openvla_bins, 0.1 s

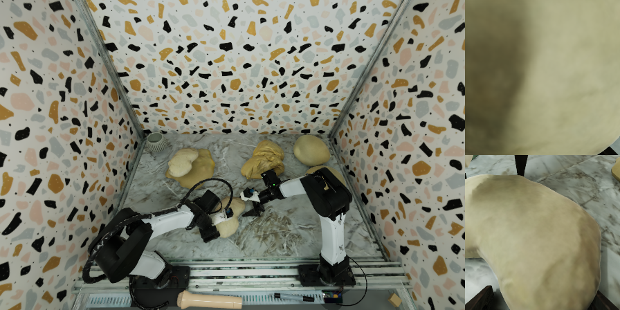R 47 238 928, -86 45 24, -22 -75 62, 81. L -84 313 859, 25 53 81, 38 71 -59, 78. Camera 878, 2 -64 -77

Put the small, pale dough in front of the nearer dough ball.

128 129 127 128 132 131 217 127 126 129 130 133 131 196
